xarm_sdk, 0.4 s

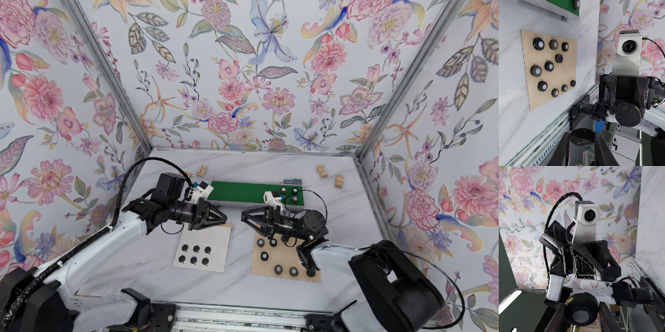R 246 -9 237, 13 98 14, -6 14 -99, 29. L 246 73 212, 8 -89 -45, 3 -45 89, 24. Camera -44 -36 809, 65 4 -76, 6 -100 -1
right.set_servo_cartesian([246.3, -9.0, 236.5, -82.2, 4.5, -6.8])
right.set_gripper_position(266)
left.set_servo_cartesian([245.5, 73.1, 211.6, 117.0, -0.3, 4.8])
left.set_gripper_position(213)

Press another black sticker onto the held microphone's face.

right.set_servo_cartesian([244.9, -10.3, 238.6, -81.6, 3.8, -7.0])
right.set_gripper_position(202)
left.set_servo_cartesian([241.4, 58.3, 248.0, 101.6, -0.8, 1.8])
left.set_gripper_position(181)
